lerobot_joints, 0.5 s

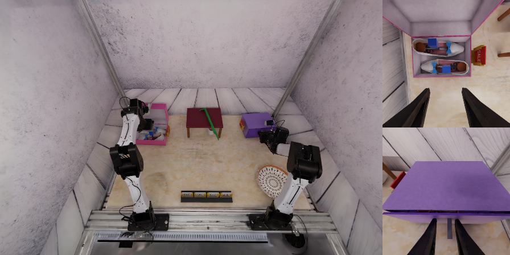R joints -15 115 60 24 -20 -10, 517 -396 77, 87 9 -48, 10 -100 -1, 32. L joints 8 119 117 -66 5 11, 481 364 177, 38 -2 -92, -6 -100 0, 56. Camera -139 71 902, 65 2 -76, 0 -100 -2
{"right_j1.pos": -15.4, "right_j2.pos": 114.5, "right_j3.pos": 59.9, "right_j4.pos": 23.8, "right_j5.pos": -19.6, "right_j6.pos": -10.2, "right_grip.pos": 33, "left_j1.pos": 8.3, "left_j2.pos": 118.7, "left_j3.pos": 116.8, "left_j4.pos": -66.1, "left_j5.pos": 5.1, "left_j6.pos": 10.9, "left_grip.pos": 58}

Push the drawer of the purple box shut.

{"right_j1.pos": -15.2, "right_j2.pos": 115.8, "right_j3.pos": 62.1, "right_j4.pos": 23.1, "right_j5.pos": -18.3, "right_j6.pos": -10.0, "right_grip.pos": 33, "left_j1.pos": 8.3, "left_j2.pos": 118.7, "left_j3.pos": 116.8, "left_j4.pos": -66.1, "left_j5.pos": 5.1, "left_j6.pos": 10.9, "left_grip.pos": 59}
